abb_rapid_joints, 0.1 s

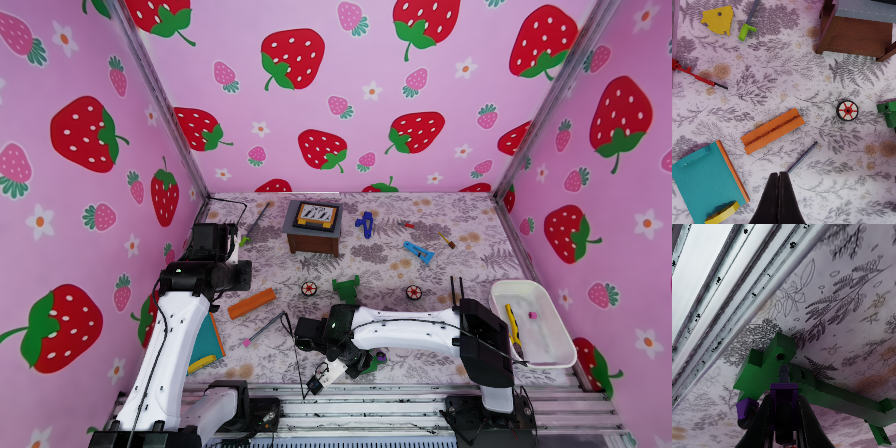R joints 76 113 88 -71 9 -56, 113 27 73, 12 -11 -99, 75 66 1, 17. L joints -1 61 65 -62 0 -1, 264 302 222, 50 0 -86, 0 -100 0, 0. Camera -122 61 885, 64 0 -77, -1 -100 -1
T_ROB_R: MoveAbsJ [75.7,113.2,87.9,-70.9,9.1,-55.5], vmax, fine, tool0;
T_ROB_R: g_MoveTo 17.3;
T_ROB_L: MoveAbsJ [-0.6,61.4,65.3,-61.7,-0.3,-0.5], vmax, fine, tool0;
T_ROB_L: g_MoveTo 0.0;

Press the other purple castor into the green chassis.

T_ROB_R: MoveAbsJ [75.2,113.5,86.3,-69.6,9.4,-56.0], vmax, fine, tool0;
T_ROB_R: g_MoveTo 0.0;
